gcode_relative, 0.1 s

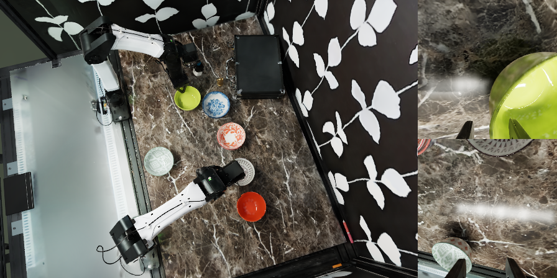R 282 -159 169, -2 28 -96, -3 -96 -28, 34. L 282 271 52, 5 -24 -97, 16 -96 25, 34. Camera 251 -294 1132, 8 27 -96, 96 -27 0

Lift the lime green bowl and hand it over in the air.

T1 G91 G1 X-0.3 Y-0.3 Z-0.1 A0.0 B0.0 C0.0 S33.6
T2 G91 G1 X-0.3 Y-0.2 Z0.3
